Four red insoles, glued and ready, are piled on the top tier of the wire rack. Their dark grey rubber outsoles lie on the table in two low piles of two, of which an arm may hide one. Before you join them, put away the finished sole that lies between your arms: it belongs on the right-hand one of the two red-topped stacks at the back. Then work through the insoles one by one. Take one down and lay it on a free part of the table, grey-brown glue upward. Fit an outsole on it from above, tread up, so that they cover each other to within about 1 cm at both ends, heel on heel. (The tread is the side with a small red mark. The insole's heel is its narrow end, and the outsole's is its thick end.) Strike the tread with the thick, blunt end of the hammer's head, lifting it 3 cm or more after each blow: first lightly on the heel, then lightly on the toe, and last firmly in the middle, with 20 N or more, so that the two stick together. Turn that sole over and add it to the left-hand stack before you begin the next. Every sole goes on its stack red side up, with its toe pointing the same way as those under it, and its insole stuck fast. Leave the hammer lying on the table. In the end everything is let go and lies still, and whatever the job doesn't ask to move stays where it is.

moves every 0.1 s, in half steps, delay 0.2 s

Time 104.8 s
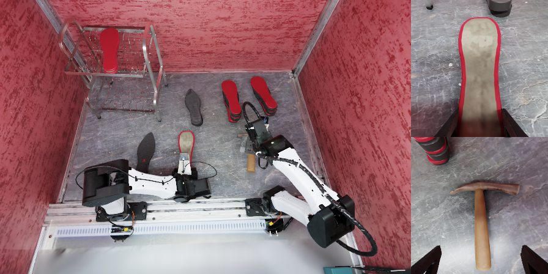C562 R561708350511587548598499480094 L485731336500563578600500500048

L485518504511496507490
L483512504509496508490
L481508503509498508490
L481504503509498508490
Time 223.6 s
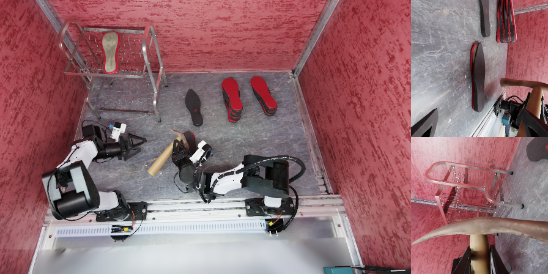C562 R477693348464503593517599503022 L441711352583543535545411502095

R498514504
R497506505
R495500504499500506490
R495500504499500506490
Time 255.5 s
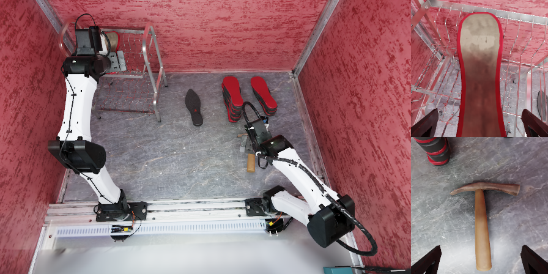C562 R560708350511587548598499480094 L414655416489565575599499515094

L500500500500500500460
L500498500500500500476
L500498500500500500483
L500498500500500500485
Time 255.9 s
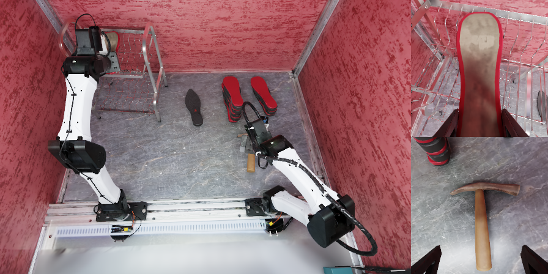C562 R560708350511587548598499480094 L414655416489565575599499515048

L500498500500500500485
L500498500500500500485
hold
hold
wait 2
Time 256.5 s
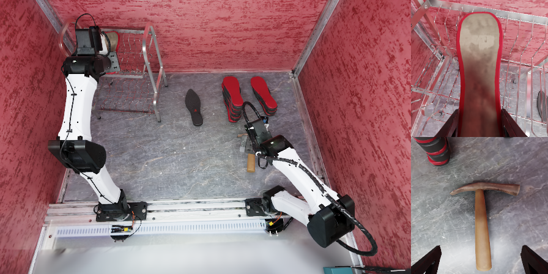C562 R560708350511587548598499480094 L414655416489565575599499515047

L500492497
L500486497
L501472492
L503462485
L509456451503504500490
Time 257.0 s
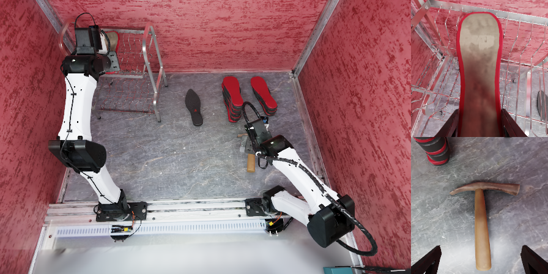C562 R560708350511587548598499480094 L414654416489565575599500515047

L513458422503506500490
L520466371503510500490
L526454332506514501490
L539446313513518500490
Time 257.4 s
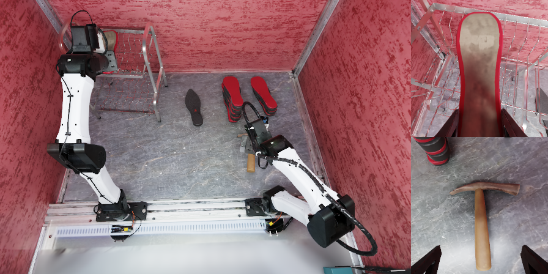C562 R560708350511587548598499480094 L414651411489566574599500514047

L546446318516520500490
L564470334510524499490
L577494349506526501490
L589516373500526500490
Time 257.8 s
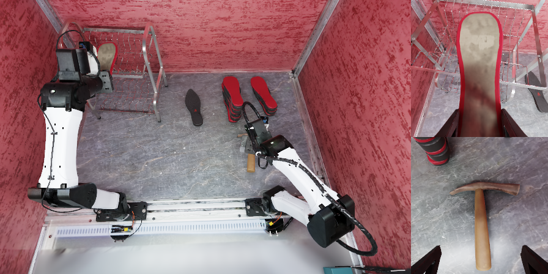C562 R560708350511587548598499480095 L420644382495563578600500506047

L589528389499524498490
L583534409500516497490
L578540422501508494490
L580562430498500491490
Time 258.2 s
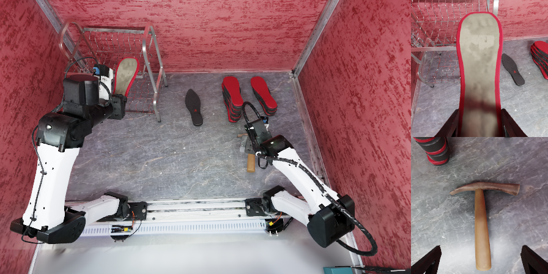C562 R560708350511587548598499480095 L438644361512561578599500485047

L581582438495494491490
L574608451492482491490
L570618468495474488490
L560626484497464487490
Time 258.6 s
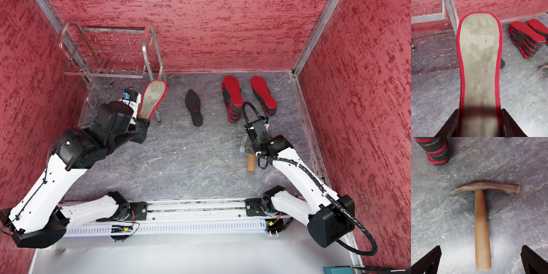C562 R560708350511587548598499480095 L456657347522566572596500471047

L559630495500460487490
L559632502504458486490
L561634504508458485490
L559636502511462485490
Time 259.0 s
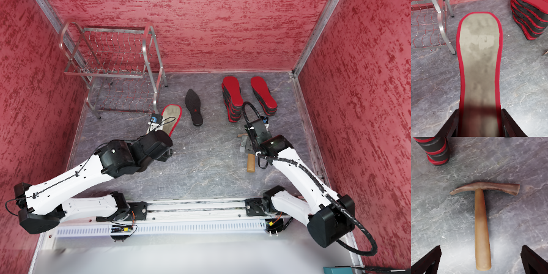C562 R560708350511587548598499480095 L468681341515573567598501478047

L561636504515464487490
L555628503520468486490
L552620503521472488490
L536600506521476485490
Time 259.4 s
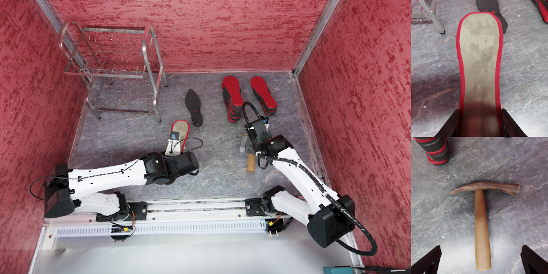C562 R560708350511587548598499480095 L478707339504574567599504490047

L523582509520482486490
L506564510518486487490
L495556509516490492490
L491542508513492494490
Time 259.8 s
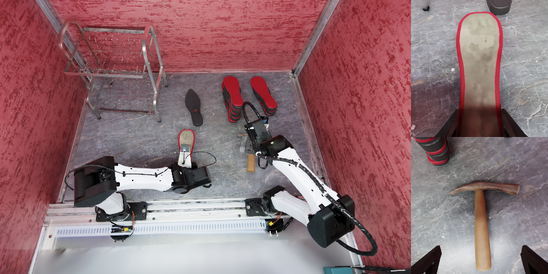C562 R560708350511587548598499480095 L485726338500571570600503497047

L488530507513492497490
L487518506512494498490
L481514505511494501490
L477510504511494504490
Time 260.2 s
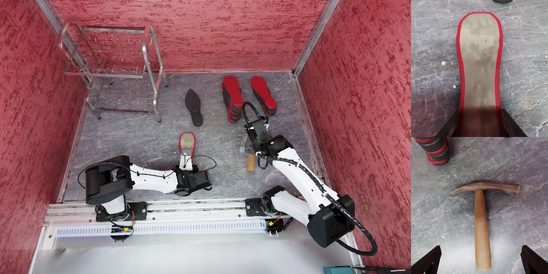C562 R560708350511587548598499480095 L486734338500570571600500499047

L476506502509494505490
L474504501507496505490
L474502501507496505490
L474502501507496505490
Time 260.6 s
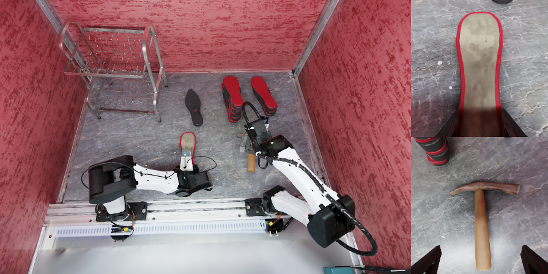C562 R560708350511587548598499480095 L487735339501569572600499500047

L474502501505496506490
L479500500505496506490
L486498499
L490496501
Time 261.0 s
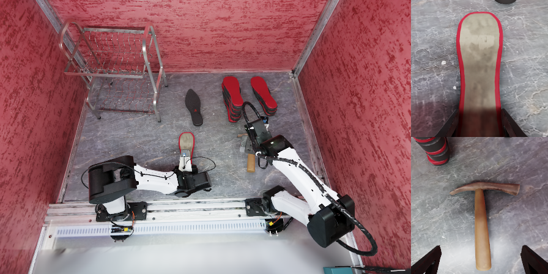C562 R560708350511587548598499480095 L485736339500568573600500501047

L493496501
L496496501
hold
hold
